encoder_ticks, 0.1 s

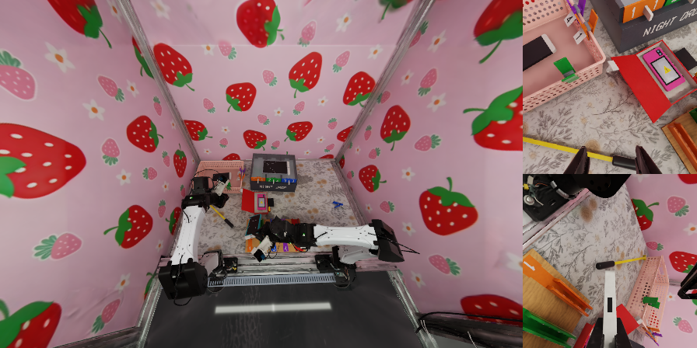R joints 79 82 54 -7 3 -70, 98 108 183, 22 80 -56, 45 43 79, 9. L joints 6 66 62 -52 22 30, 291 274 208, 55 -32 -77, -50 -86 0, 40. Camera -119 87 893, 63 -2 -77, -3 -100 0
2943,2978,2664,1970,2078,1249,9,2116,2798,2752,1458,2297,2386,40

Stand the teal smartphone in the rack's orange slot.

2973,3087,2844,1697,2149,1166,0,2116,2798,2752,1458,2297,2386,40
